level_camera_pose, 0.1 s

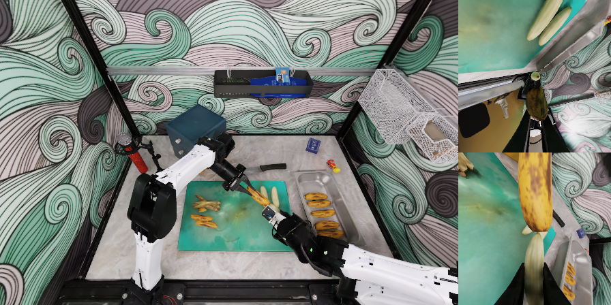R 185 695 291, -15 56 81, 64 -57 51, 25. L 77 620 350, 75 56 -35, 63 -45 63, 15. Camera 799, 0 76 65, 100 0 0
R546674323485556581564443551025 L519655338575556465563455563015

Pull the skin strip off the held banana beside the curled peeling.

R545675326491560579571448548024 L508658336575557466560465572013
